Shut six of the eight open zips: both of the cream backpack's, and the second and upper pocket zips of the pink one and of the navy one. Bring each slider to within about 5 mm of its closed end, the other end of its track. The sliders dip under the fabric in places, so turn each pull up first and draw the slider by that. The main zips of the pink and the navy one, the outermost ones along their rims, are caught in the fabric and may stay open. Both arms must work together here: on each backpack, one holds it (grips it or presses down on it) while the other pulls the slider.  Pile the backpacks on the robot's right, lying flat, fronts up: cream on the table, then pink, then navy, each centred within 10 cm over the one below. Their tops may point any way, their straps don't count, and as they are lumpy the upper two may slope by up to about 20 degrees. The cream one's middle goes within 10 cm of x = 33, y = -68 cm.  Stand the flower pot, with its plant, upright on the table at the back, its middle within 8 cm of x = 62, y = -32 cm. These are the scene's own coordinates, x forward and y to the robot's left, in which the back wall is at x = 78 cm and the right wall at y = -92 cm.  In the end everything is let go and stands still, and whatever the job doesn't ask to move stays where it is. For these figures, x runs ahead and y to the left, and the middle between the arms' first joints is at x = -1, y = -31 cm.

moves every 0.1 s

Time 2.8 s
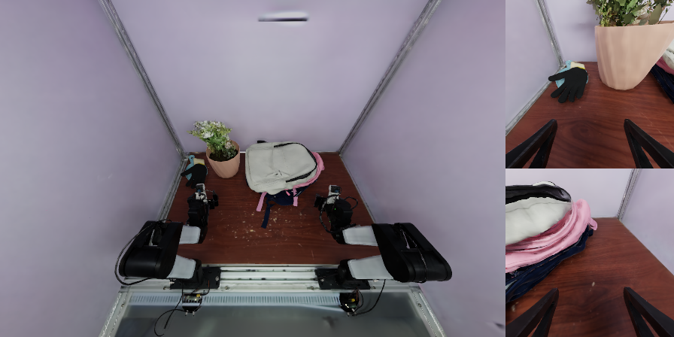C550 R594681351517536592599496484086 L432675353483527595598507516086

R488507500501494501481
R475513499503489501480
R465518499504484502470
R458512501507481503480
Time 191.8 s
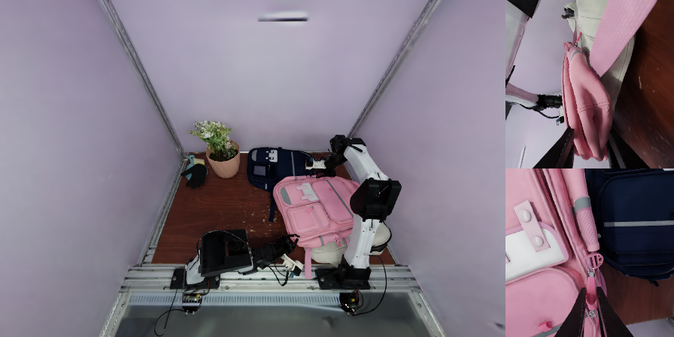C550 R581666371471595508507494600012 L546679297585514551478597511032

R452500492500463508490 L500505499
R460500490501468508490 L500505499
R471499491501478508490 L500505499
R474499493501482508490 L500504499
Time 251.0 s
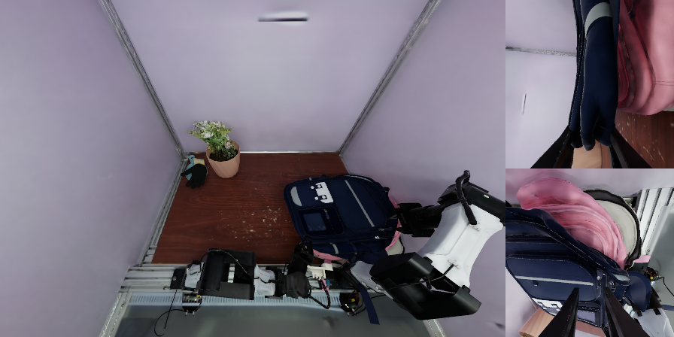C550 R627643298503598520500520402031 L553666291553505585503600492035

R502503499 L497516500503500514490
L497516500503500513490
L497516501503500513490
L497516501503500513490
L498516500503500513490
R500506499 L498516500503500513490
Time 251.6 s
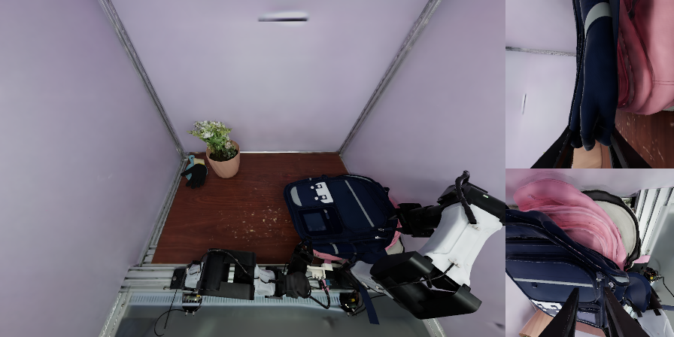C550 R627644298502598520499520402031 L553666291553505585503600492035

R500512498 L498516500502500513490
R500514498 L498516501502500513490
R500511498 L498516500503500513490
R501507500502500497500 L498516500503500513490
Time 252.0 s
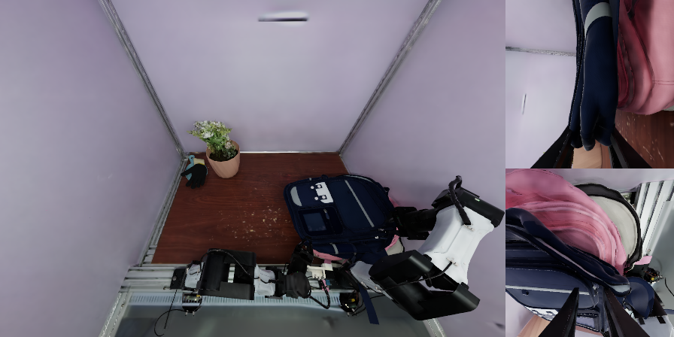C550 R627649297501598518498518402031 L553667291553505585503600492035

R501503500502499497500 L498515500503500513490
R502503500502499497500 L498515501502500513490
R501503500 L498515501502500513490
R500505499 L498515500503500513490
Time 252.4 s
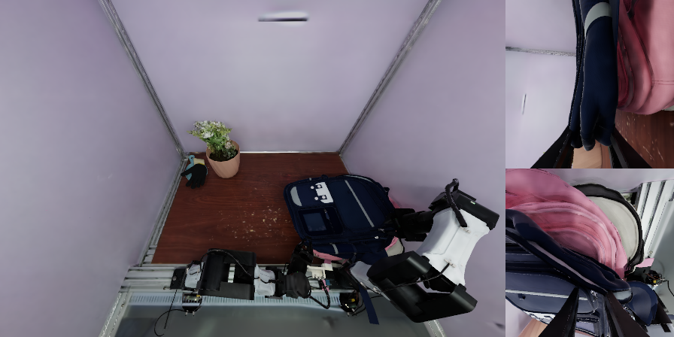C550 R627651297502598519497519402031 L553667291553505585503600492035

R500505499 L498515500503500513490
R500503500 L498515500502500513490
L498515501503500513490
L498515500503500513490
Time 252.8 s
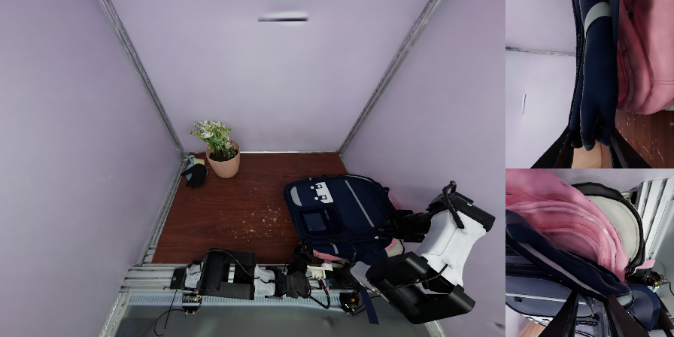C550 R627653297502598519497519402031 L553667291553505585503600492035

R500498501 L498515500502500513490
R500498500 L498515500502500513490
R500498500 L498515500503500513490
L498515500503500513490
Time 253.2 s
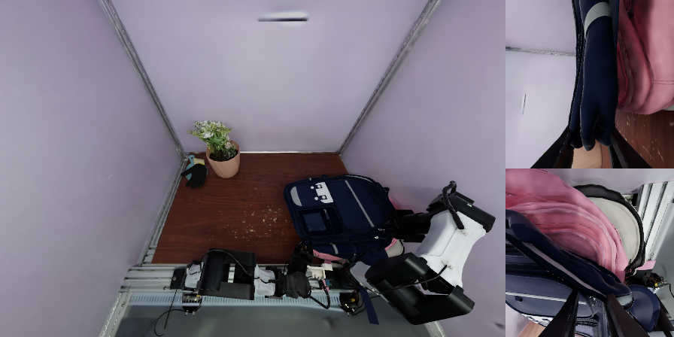C550 R627653297503598520498520402031 L553667291553505585503600492035

L498515501503500513490
L498515501503500513490
L498515500503500513490
L498515500503500513490
L498515500502500513490
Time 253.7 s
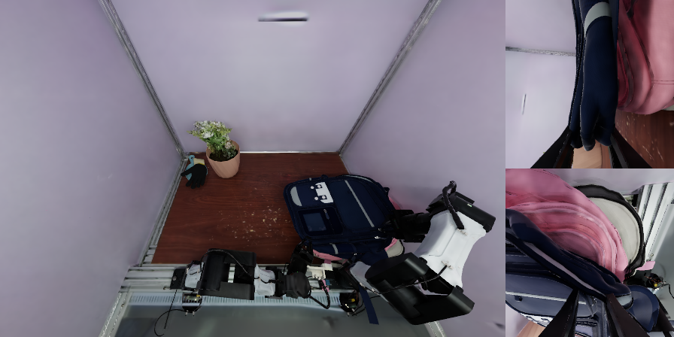C550 R627653297503598520499520402031 L553667291553505585503600492035

L498515501502500513490
L498515500503500513490
L498515500503500513490
L498514500503500513490
L498514501503500513490
L498514501503500513490
L498514500503500513490
L498514500503500513490
L498514500503500513490
L498514500503500513490
L498514500503500513490
L498514500503500513490
L498514501502500513490
L498514501502500512490
L498514500502500512490
L498514500502500512490
R500500500500500501495 L498513500502500512490
R499500500500500501495 L498514500502500512490
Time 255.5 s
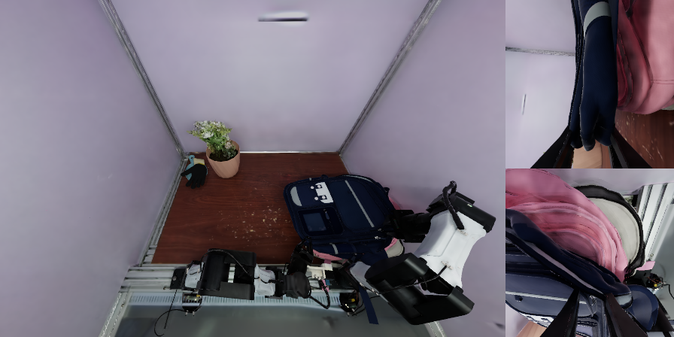C550 R627653296503598520499520402028 L553667291553506585502600492035

R499500500500500500490 L498514500502500512490
R499500500500500500490 L498513501502500512490
R499500500500500500493 L498513501502500512490
L498513500502500512490
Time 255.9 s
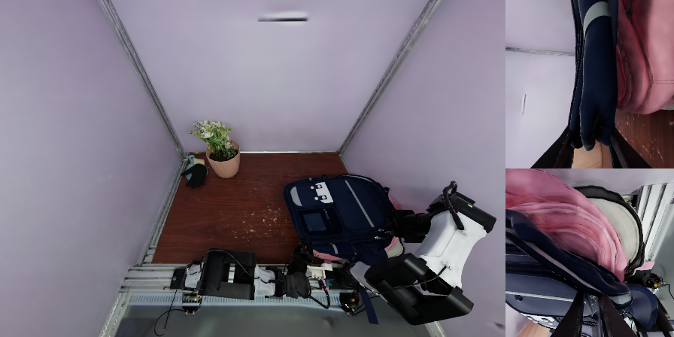C550 R627652296504598520499520402016 L553667291552506585502600492035

L498513500502500512490
L498513500502500512490
L498513500502500512490
R500501500499500501495 L498513500502500512490
R500500500499500501495 L498513500502500511490
R500500501500500501493 L498513501502500511490
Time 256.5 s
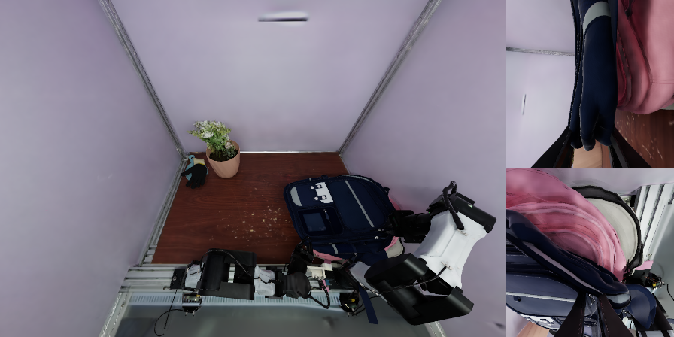C550 R627653296504598519499519402012 L553667291552506585502600492035

R500500502500500501494 L498513501502500511490
R500500502500500501495 L498513500502500511490
R500500502500500501495 L498513500502500511490
R500500502500500501505 L498513500502500511490
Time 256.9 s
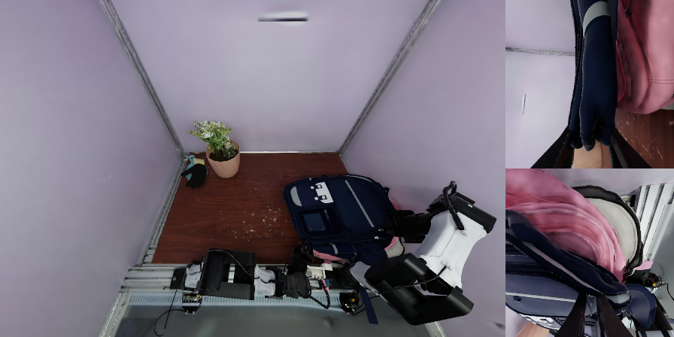C550 R627653296504598519499519402011 L553667291552506585502600492035

L498513500502500511490
L498513500502500511490
L498513500502500511490
L498513501502500511490
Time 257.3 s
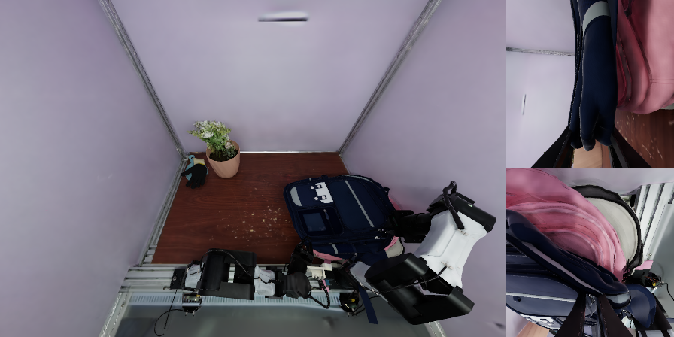C550 R627653296503598519499519402011 L553667291552506585502600492035

L498513500502500511490
L498513500502500511490
L498513500502500511490
L498513500502500511490
L498513500502500511490
L498513500502500511490
L498513500502500511490
L498512500502500510490
L498513500502500510490
L499513500502501510490
L499512500502501510490
L499512500502501510490
L499512500502501510490
L499512500501501510490
L499512500501501510490
L499513499501501510490
L499512499501501510490
L499512499501501510490
L499512500501501510490
L499512500501501510490
L499512500501501510490
L499513499501501510490
L499512499501501510490
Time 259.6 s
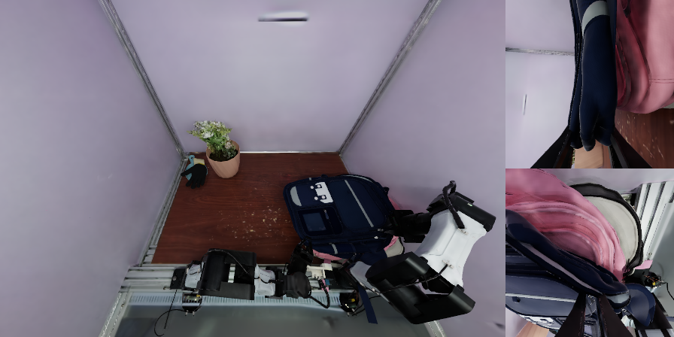C550 R627653296502598518499518402011 L553667292552506585501600493035

R500498500497501493490 L499512499501501510490
R499497500493501487490 L499512500501501510490
R499495499490502479490 L499512500501501510490
R502495494487504474490 L501513499501502510490
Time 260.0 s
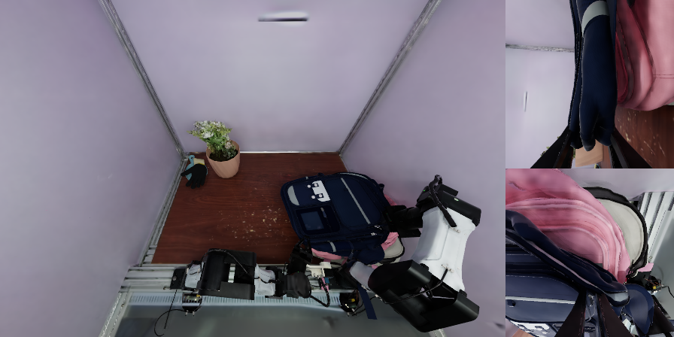C550 R625652300512598516505515401011 L551667293548506587501600493035

R507494489486505472490 L503513497501504510490
R512494486485505471490 L505513496501505510490
R527492492486493466490 L506513495501506510490
R540490500487480460490 L506513495500506510490
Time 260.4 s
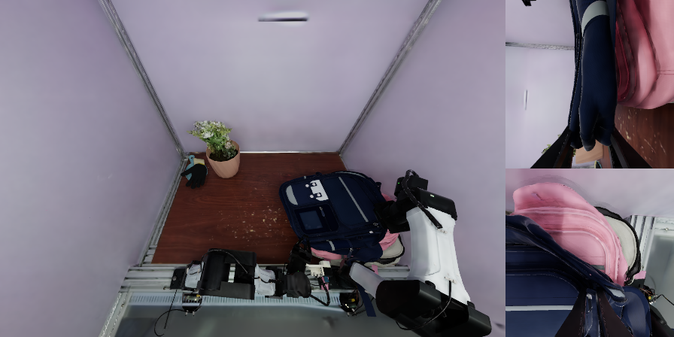C550 R625651302534593510514506401011 L551667293547506588501600493035

R546490507491473463490 L506512495500506509490
R547490511493470468490 L506512495500506509490
R544491516493468476490 L506512495500506509490
R543493519492468482490 L506512495500506509490
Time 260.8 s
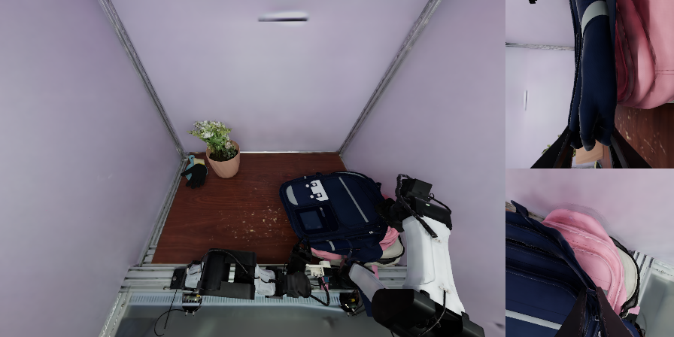C550 R633650308547585524544502410011 L551667293547506588500600493035

R539493523492467485490 L506512495501506509490
R536494527493466486490 L506512495501506509490
R532495529493466488490 L505511495500506509490
R529495532494465489490 L505511495500506509490
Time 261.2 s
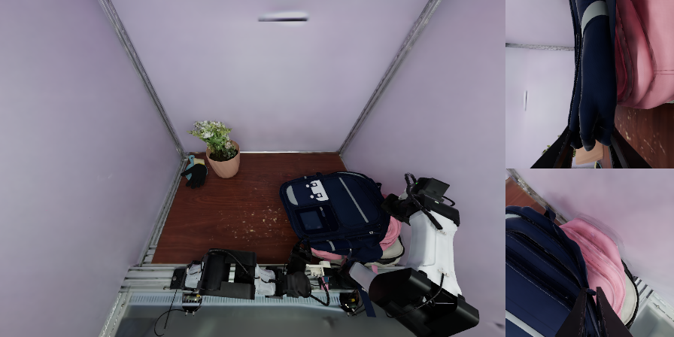C550 R639649316539584537570498429011 L551667293547506588500600493035

R524496534495465489490 L505511495501506509490
R521497535496464490490 L505511495501506509490
R516498536496464490490 L505511495501506509490
R512498537497463491490 L505511495501506509490
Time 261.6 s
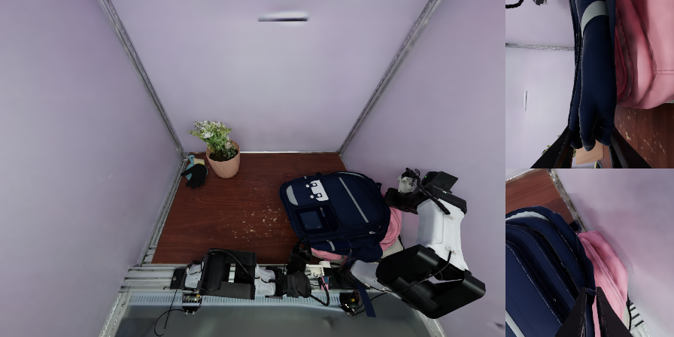C550 R643649327526584547590496457011 L551668293547506588500600493035

R507499537497464492490 L505511495500506509490
R504500535498464493490 L505511495500506509490
R499501534498464493490 L505511495501505509490
R495501533498464493490 L505511495501505509490
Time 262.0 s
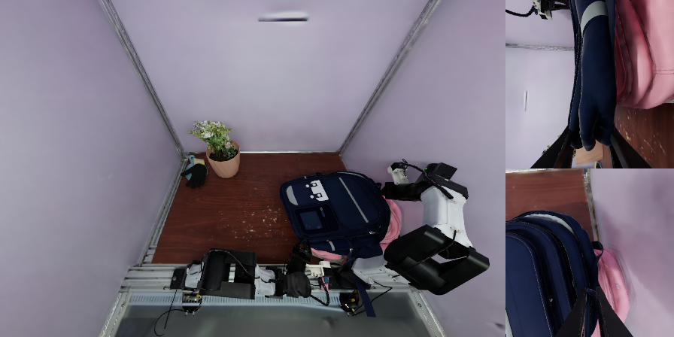C550 R643649338510585552599495489011 L551668293547506588500600493035

R491502532498464494490 L505511495501505509490
R486503531498463494490 L505511495501505509490
R482504529498462495490 L505510495500505509490
R478505528498461496490 L505510495501505509490
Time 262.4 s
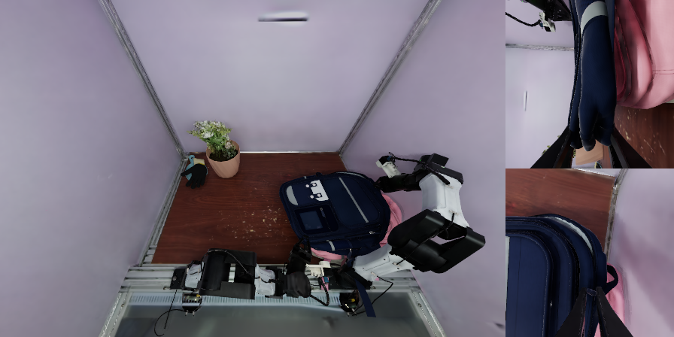C550 R639649348494586551598494520011 L551668293547506588500600493035

R474505525498461496490 L505510496501505509490
R470506522498460497490 L505510496501505509490
R467507518498460497490 L505510496501505509490
R463507515498460498490 L505510496501505509490
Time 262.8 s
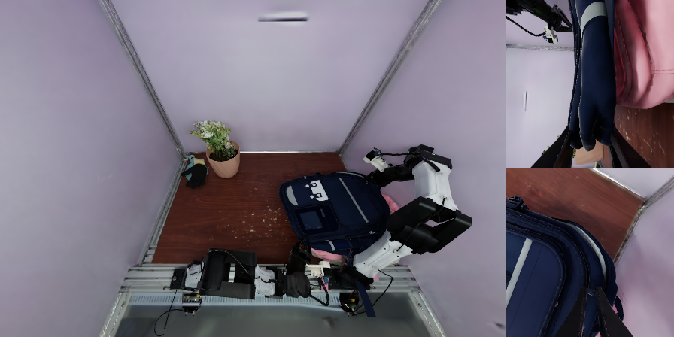C550 R633650356479587545585493552011 L551668293548506588500600493036

R461508510498460499490 L505510496501505508490
R458508506497459500490 L505510496501505509490
R456509501496459499490 L505509496501504508490
R454509497496459498490 L504509496501504508490
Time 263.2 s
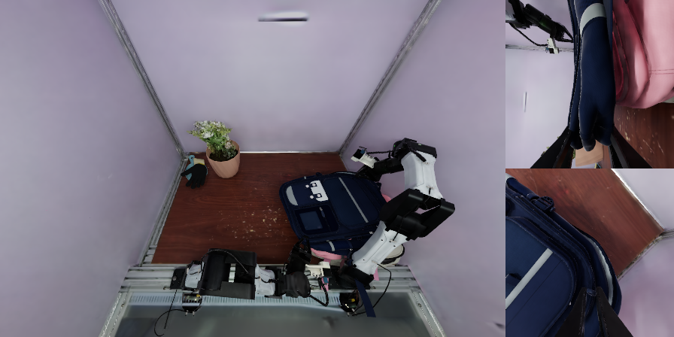C550 R623650362468588536563491577011 L551668293548506587500600493036

R452510492497459496490 L504508497501504508490
R453510489498460494490 L504508497501504508490
R453511483499460492490 L504508497501503508490
R456511479498460491490 L504508498501503508490
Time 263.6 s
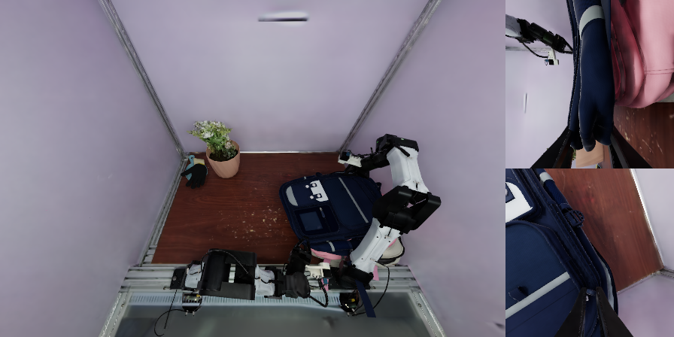C550 R610651365463589528533485593012 L551668292549506587499600493036

R460512473498461490490 L504507498500503508490
R464511469497461488490 L504507499500503507490
R473511469497466489490 L504507499500502507490
R481509470498471490490 L503507499500502507490
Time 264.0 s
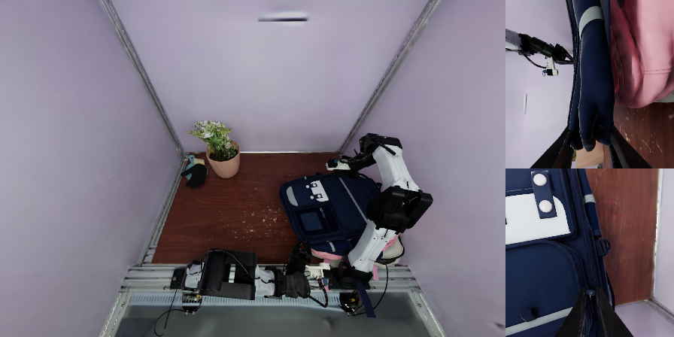C550 R598652362464592519502481598012 L552669292550506586498600494036

R492508474497480493490 L503507499500502507490
R494509475496482495490 L503506500500501507490
R496510477495483496490 L502506501500501506490
R496510477495484497490 L502506502500501506490
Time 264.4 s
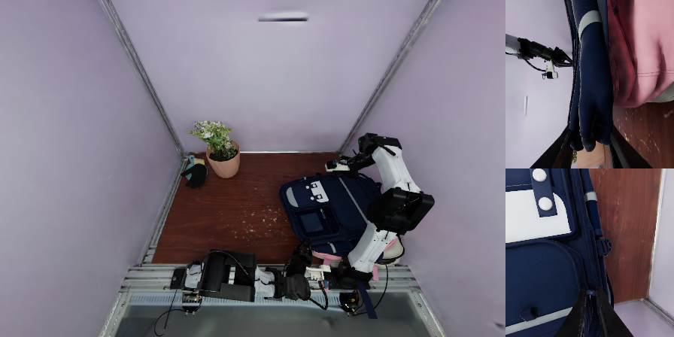C550 R597652361466592520499479598012 L552669291551507586497600494036

R496510477495484497490 L502506502500501506490
R496510477495484497490 L502506502500501506490
R496510478495484497490 L502506502500501506490
R496510478495485497490 L501506503500500506490
R496510478494485497490 L501506503500500506490
R496510478494485497490 L502506503500500506490
R490508477493487501490 L501506503500500506490
R483505476492489504490 L501506503500500506490
R478503475492490507490 L501506503500500505490
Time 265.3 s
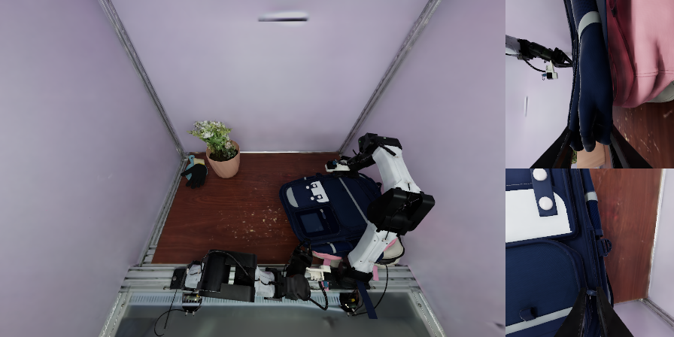C550 R597652361466592520499478598012 L552669290552507585497600494036

R474501474491491509490 L501505503500500505490
R471500474490492511490 L501506503500500505490
R471500474490492511490 L501505503500500505490
R469499473491493512490 L501505503500500505490
R466497473491494513490 L501505503500500505490
R463496472491495515490 L501506503500500505490
R461495472491496516490 L501505503500500505490
R460495472491496517490 L501505504500500505490
R460495472491495517490 L501505504500500505490
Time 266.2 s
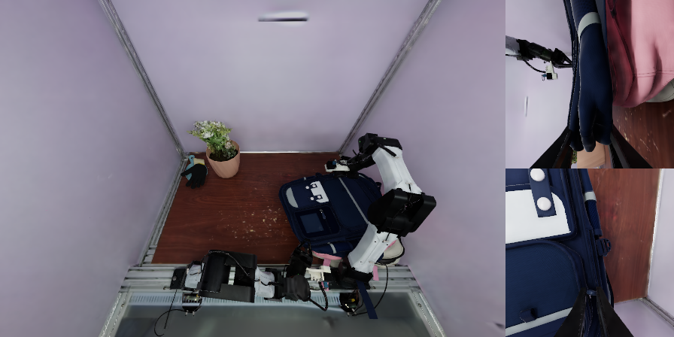C550 R597651361467592521500477597012 L552669290552507585497600494036

R461495472490495517490 L502505504500500505490
R461495472490494517490 L502505504500500505490
R461495472490494517490 L502505504500500505490
R462496472490494517490 L502505504500500505490
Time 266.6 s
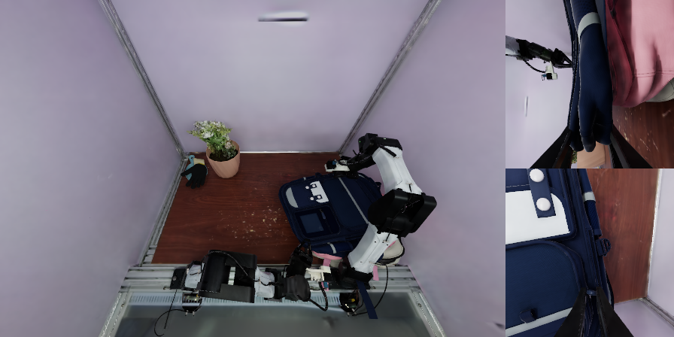C550 R596651361466592521500477597012 L552669290551507585497600494036

R462496472490494517490 L502505504500500505490
R462496472490494516490 L502505505500500505490
R462496472490494516490 L502505505500500505490
R462496472490494516490 L502505505500500505490
R463496472490494516490 L502505505500500505490
R478497483494496509490 L502505504500500505490
R493499495498499503490 L502505505500500505490
R495499497499499502514 L502505505500500505490
R497499499500499500505 L502505505500500505490
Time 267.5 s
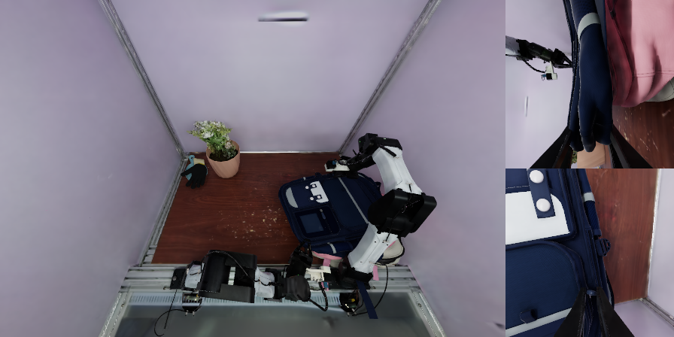C550 R596651362466591522500476597017 L552669290552507585497600494036

R497499499500499500522 L502505505500500505490
R498501496498499501515 L502505504500500505490
R499502494498500501510 L501505504500500505490
R499502493497500501500 L501505504500500505490
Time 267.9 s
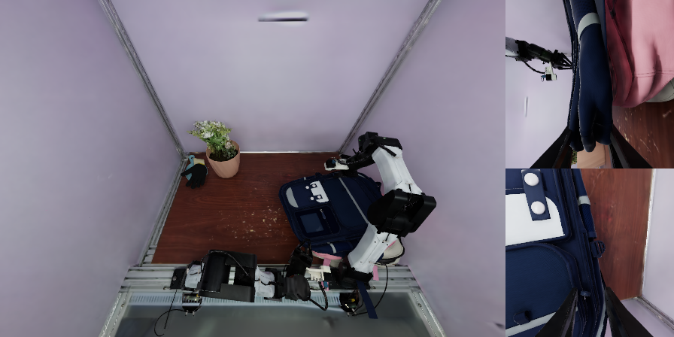C550 R596650363466591525500474596035 L552669290552507585497600494036

R498504492496500501500 L501505504500500505490
R498504491496500501500 L501505503500500505490
R498488490497500501507 L501505503500500505490
R498472490498500501507 L501505503500500505490
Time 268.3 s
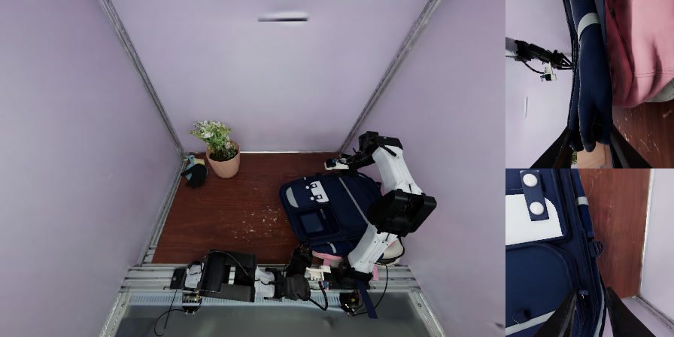C550 R596647364467590527499471596040 L552669290552507585496600494036

R500465477496510504510 L501505503500500505490
R502473462490520508507 L501505503500500505490
R505489439485535514509 L501505503500500505490
R509488427487547517506 L501505503500500505490
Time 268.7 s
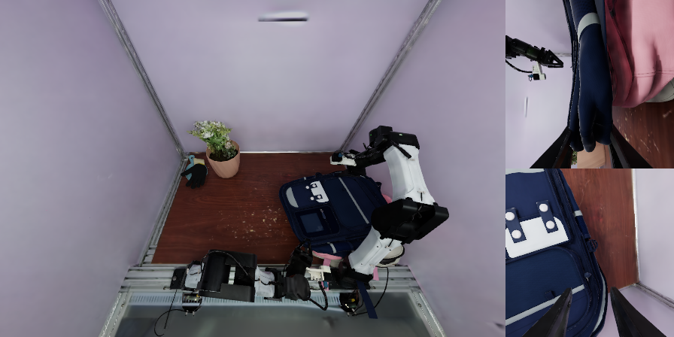C550 R597638355467589532520474594052 L552669290552507585496600494036

R511486422491555518508 L501505503500500505490
R511482429495558517506 L501505503500500505490
R511486436495559518508 L501505503500500505490
R512491439494559519506 L501505503500500505490
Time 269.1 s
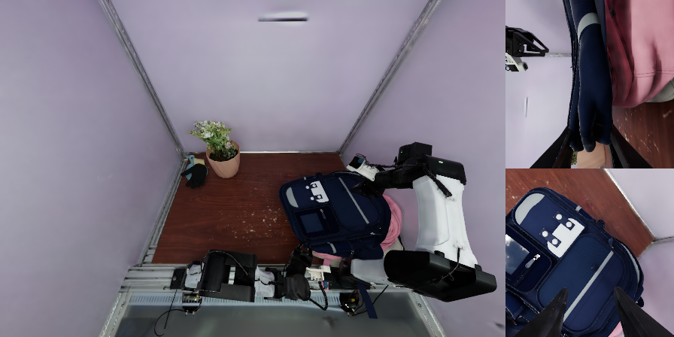C550 R601629332477585547571481568062 L552669290552507585496600494036

R514495438493560520508 L501505503500500505490
R514497435492560520506 L501505503500500505490
R509503452491543516500 L501505503500500505490
R503510471491525512500 L501505503500500505490
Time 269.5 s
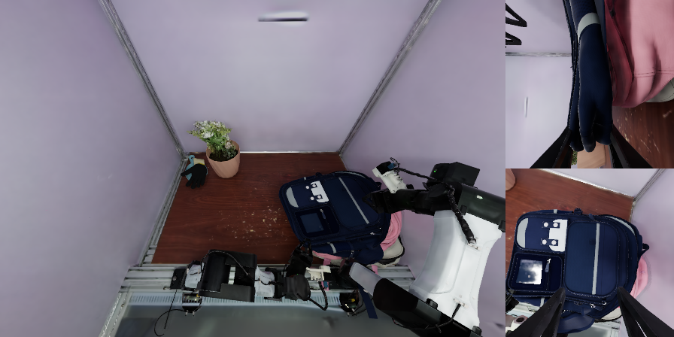C550 R605623315493581558597493523069 L552669290552507585496600494036

R500516487490511509500 L501505503500500505490
R501517493491506506500 L501505503500500505490
R501516493492504504500 L501505503500500505490
R501514493493503503500 L501505503500500505490
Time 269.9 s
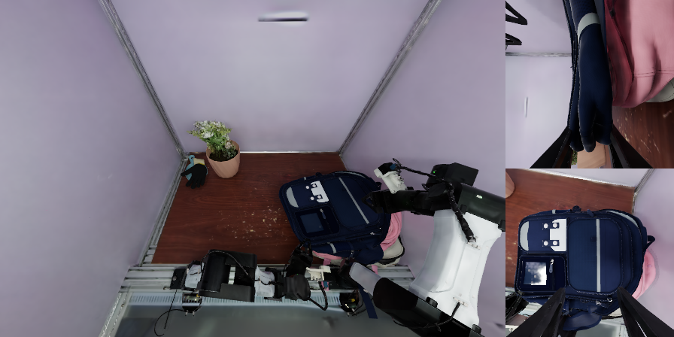C550 R605624315491583555598499518069 L552669290552507585496600494036

R501512492494503502500 L501505503500500505490
R501512492494502501500 L501505503500500505490
R501512492494502501500 L501505503500500505490
R501512492494502501500 L501505503500500505490
R501512492494502501500 L501505503500500505490
R501512492494502501500 L501505503500500505490
R500512492494502502500 L501505503500500505490
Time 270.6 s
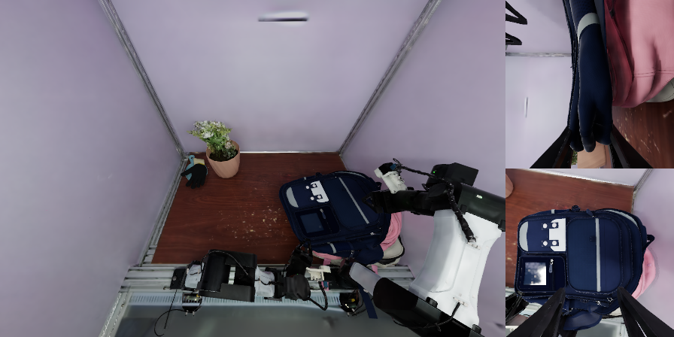C550 R605624315492583555599499517069 L552669290552507585496600494036

R500512493494501502500 L501505503500500505490
R500512493494501502500 L501505503500500505490
R500512493494501502500 L501505503500500505490
R500512493494501501500 L501505503500499505490
R500512493495501501500 L501505503500500505490
R501511493495501501500 L501505503500500505490
R500509494496501501500 L501505503500500505490
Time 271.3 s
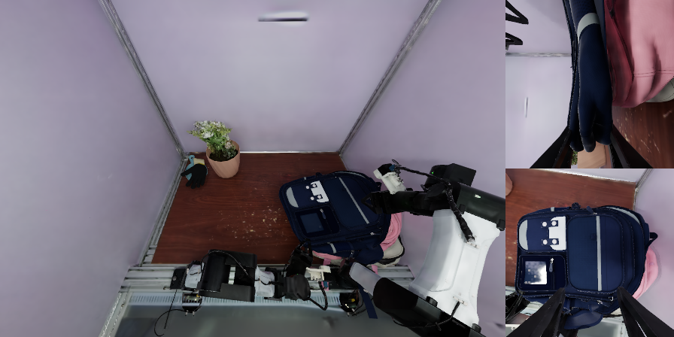C550 R605625314491584554599500517069 L552669290552507585496600494036

R500508494496501501500 L501505503500500505490
R500508495496501501500 L501505503500499505490
R500507495496501501500 L501505503500499505490
R500507495496501501500 L501505503500499505490
R501507495496501501500 L501505503500499505490
R507513488494517507494 L501505503500500505490
R512519482492532513494 L501505503500499505490
R516524477491545518489 L501505503500499505490
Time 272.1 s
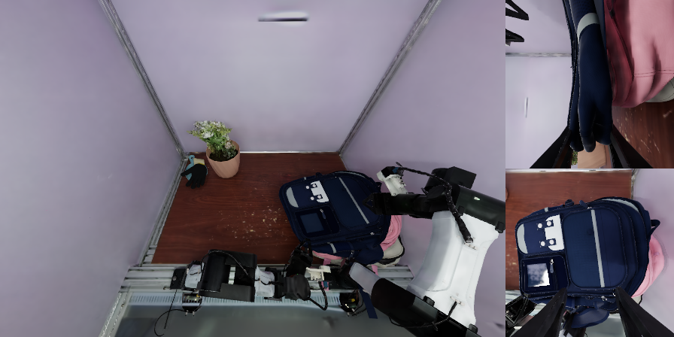C550 R606628312493585551600507500062 L552669290552507585496600494036

R518524476491551520493 L501505503500500504490
R519523477491554521489 L501505503500499504490
R520523478491555522493 L501505503500499504490
R520523478490556522490 L501505503500499505490
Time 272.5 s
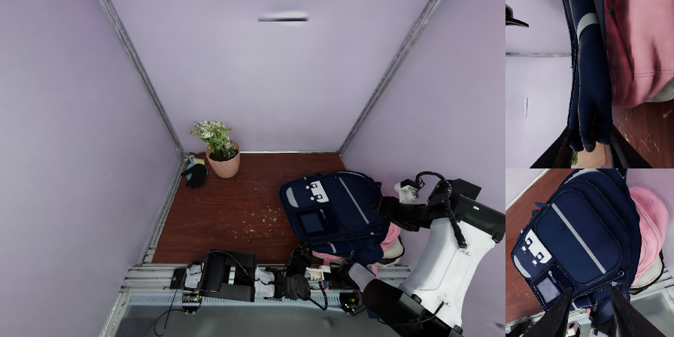C550 R612634305501589546583525450048 L552669290552507585496600494036

R519524476490556522493 L501505503500499505490
R519525475490556522489 L501505503500499504490
R518527473490556523493 L501505503500499504490
R516530474489555523490 L501505503500499504490
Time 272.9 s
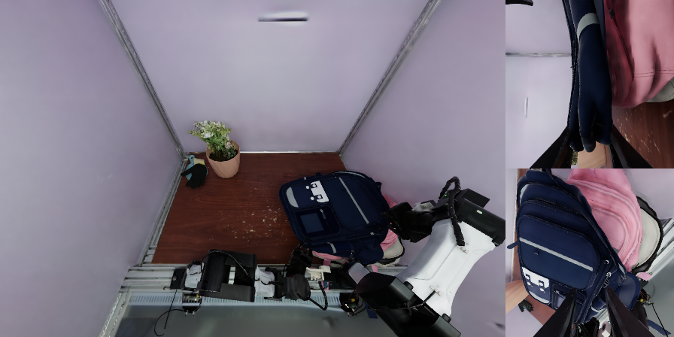C550 R618640299505592538538533414035 L552669290552507585496600494036

R513532476488553523493 L501505503500499504490
R508536482483537522500 L501505503500499504490
R505539486480523521500 L501505503500499504490
R501530489484511515500 L501505503500499504490
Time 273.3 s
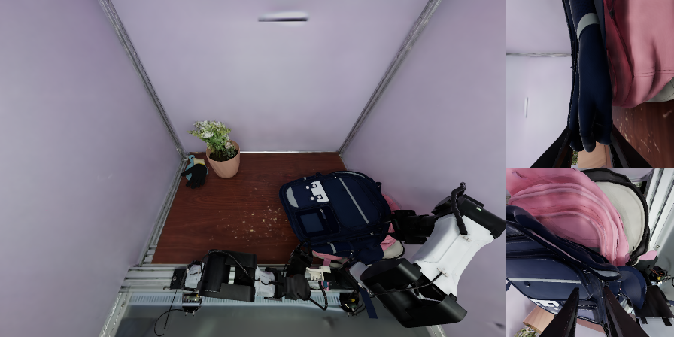C550 R622649296496597525498525403030 L552669290552507585496600494036

R498519489489506509500 L501505503500499504490
R496507490494503503500 L501505503500499504490
R496504491495502501500 L501505503500499504490
R497504492495501501500 L501505503500499504490
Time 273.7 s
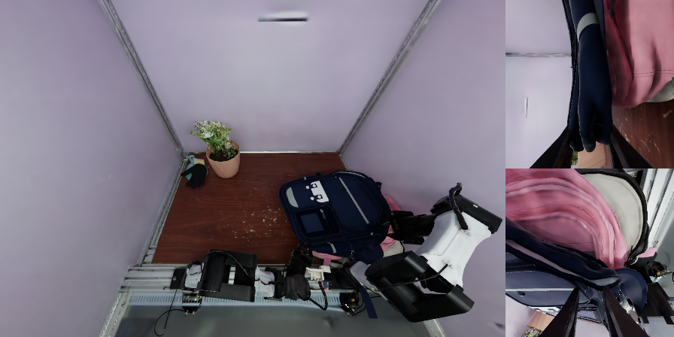C550 R622651295493597521494521402030 L552669290552507585496600494036

R497504492495501501500 L501505503500499504490
R496504492496500501500 L501505503500499504490
R496504492496500501500 L501505503500499504490
R496504492496500501500 L501505503500499504490
R496504492496500501500 L501505503500499504490
R496504492496500501500 L501505503500499504490
R496504492496500501500 L501505503500499504490
R496504492496500501500 L501505503500499504490
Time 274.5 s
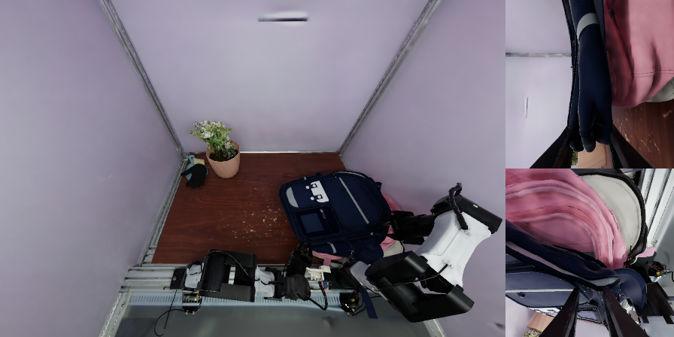C550 R623652295493598520493520402030 L552669290552507585496600494036

R496504493496500501500 L501505503500499504490
R496503494497500502500 L501505503500499504490
R497502496 L501505503500499504490
R498501498 L501505503500499504490
